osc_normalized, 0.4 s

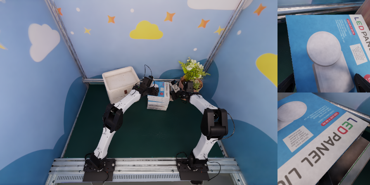R 498 -216 166, 63 50 -60, 60 -80 -3, 0. L 507 -70 184, 58 -50 -64, -42 -86 29, 93. Camera -127 59 897, 65 -1 -76, 0 -100 1

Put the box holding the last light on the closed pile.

[0.041, -0.169, 0.036, -0.078, 0.003, -0.104, 1.00, 0.018, 0.050, -0.059, 0.032, 0.003, 0.034, -1.00]
